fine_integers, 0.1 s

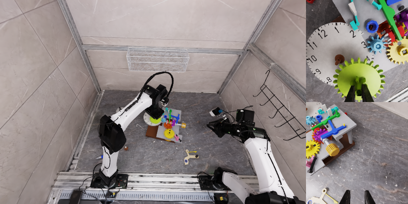R 259 -264 222, 59 45 -67, 61 -79 1, 20. L 318 56 204, 13 -12 -98, -69 -72 0, 10. Camera -119 83 849, 65 -1 -76, 1 -100 3
25899,-26437,22233,-25174,-8672,-11129,2001,31808,5574,20376,28464,-11395,2515,1008

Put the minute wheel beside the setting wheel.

25876,-26409,22233,-25160,-8670,-11117,1957,31718,4803,19236,28476,-11314,2530,0
